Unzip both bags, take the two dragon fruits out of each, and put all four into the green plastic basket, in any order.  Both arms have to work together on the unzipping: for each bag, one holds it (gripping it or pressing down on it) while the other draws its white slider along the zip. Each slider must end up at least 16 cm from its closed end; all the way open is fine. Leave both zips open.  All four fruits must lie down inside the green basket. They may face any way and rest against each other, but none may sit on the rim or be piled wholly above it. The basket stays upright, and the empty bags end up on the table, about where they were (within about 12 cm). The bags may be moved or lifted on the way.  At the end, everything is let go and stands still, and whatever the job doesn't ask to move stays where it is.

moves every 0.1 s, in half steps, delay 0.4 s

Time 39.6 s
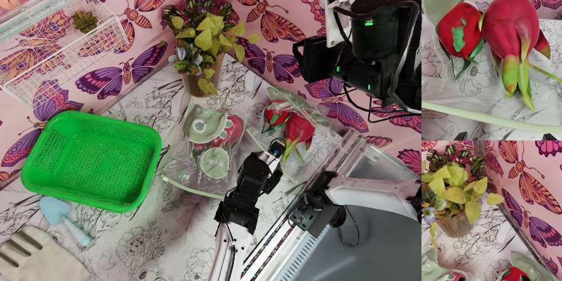C567 R544583338475553581595499530036 L543655303555547569579498439050

L502510498
L502508500
L502506500
L502506500
L502506500
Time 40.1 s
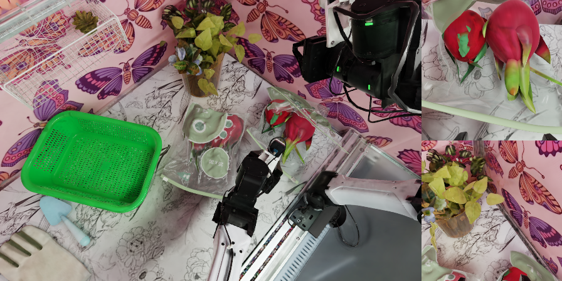C567 R544583338475553581595499530036 L542653303555547570579498439050

L502506500
L502506500
L502506500
L502506500
L502504500
L502504500
L502504500
L502504500
L502504500
L500504502
R499528490500504500495 L487486485
R498556482500508500495 L475468467
R496576476500510500494 L462448454
R494570479502514504494 L455410451506498499500
R496564483503518508494 L448392455510496497495
R496564483505518509494 L445404450508494497495
R498566484505520509495 L439438444504490498494
R500564482505520509500 L436466441500486500494
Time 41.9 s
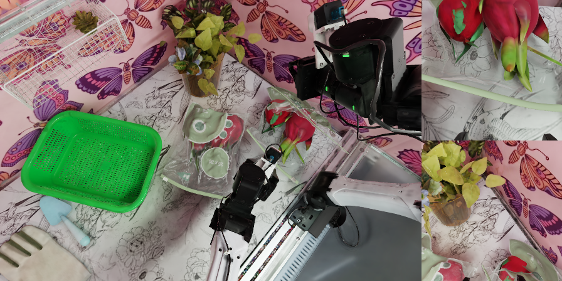C567 R544594334477556580595496530028 L538655298553551567580497439050

R500564484505520511500 L429476443498480502494
R502566482505520509500 L427472446500476500494
R502568482505520509500 L425466448500474498500
R500568482505520509500 L423466448500472498500
R502570482505522509500 L423470448500470498500
